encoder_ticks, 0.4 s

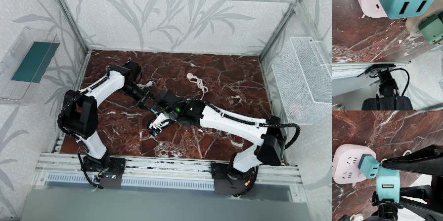R joints 66 87 74 -38 17 -92, 215 44 203, 51 42 -75, 30 73 61, 67. L joints -19 97 73 -63 49 -65, 248 80 156, -25 -72 -65, 74 -57 34, 40. Camera -173 9 922, 47 2 -88, 5 -100 1
2795,3041,2888,1615,2237,997,67,1828,3156,2883,1331,2610,1308,40

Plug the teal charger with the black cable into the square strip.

2797,3034,2878,1629,2246,996,68,1828,3156,2883,1331,2610,1308,0
